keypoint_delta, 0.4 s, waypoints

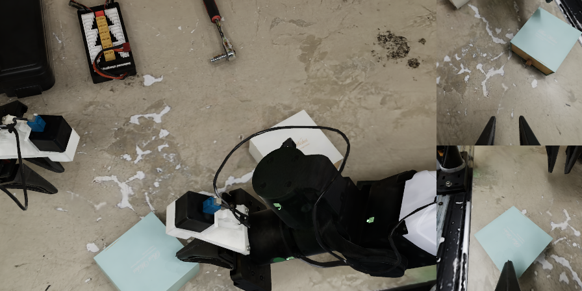R -34 654 229, -84 54 -1, -1 1 100, 0. L -205 640 323, 59 80 -7, -17 3 -99, 28. Camera 725, 0 87 50, 100 0 0

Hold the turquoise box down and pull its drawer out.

R493492499497494495496494495 L546497496446513464474518444
